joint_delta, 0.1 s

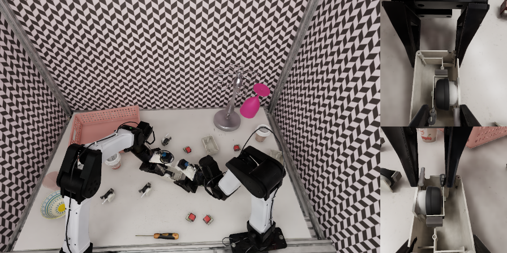R joints 31 105 24 50 -26 -15, 286 -47 30, 43 77 -46, 87 -49 0, 56. L joints -29 124 92 -59 39 90, 310 18 61, -29 -56 -77, -89 46 0, 31. Camera -147 -36 874, 64 -9 -76, -14 -99 0

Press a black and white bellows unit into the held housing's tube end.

R503495504477507499460 L500501494518493496469
